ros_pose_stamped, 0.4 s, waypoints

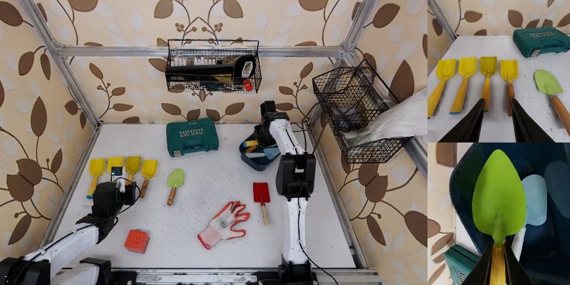R 551 -275 84, 37 2 -93, -88 -30 -36, 18. L 320 276 99, 87 -2 -50, -2 -100 0, 46. Camera -132 -63 889, 64 1 -76, 0 -100 -1
right_pose: {position: {x: 0.5511, y: -0.2746, z: 0.0840}, orientation: {x: -0.792, y: 0.580, z: -0.147, w: 0.119}}
right_gripper: {position: 0.0183}
left_pose: {position: {x: 0.3203, y: 0.2760, z: 0.0988}, orientation: {x: 0.866, y: -0.010, z: 0.500, w: 0.006}}
left_gripper: {position: 0.0457}

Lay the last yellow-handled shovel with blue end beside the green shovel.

right_pose: {position: {x: 0.5519, y: -0.2747, z: 0.1191}, orientation: {x: -0.788, y: 0.576, z: -0.169, w: 0.134}}
right_gripper: {position: 0.0000}
left_pose: {position: {x: 0.3224, y: 0.2863, z: 0.1117}, orientation: {x: 0.862, y: -0.029, z: 0.505, w: 0.017}}
left_gripper: {position: 0.0460}
